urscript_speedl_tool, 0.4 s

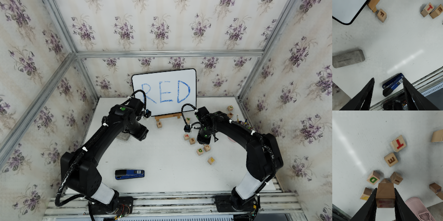R 209 781 445, -5 99 13, 33 -11 94, 29. L -131 688 423, 14 97 21, 83 0 -56, 56. Camera 875, 1 76 65, 100 -1 0

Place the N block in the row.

speedl(in_tool([0.140, -0.076, 0.063, 0.11, 0.00, -0.58]), a=5) # right
rq_move(206) # right
speedl(in_tool([0.000, 0.000, 0.000, 0.00, 0.00, 0.00]), a=5) # left
rq_move(101) # left
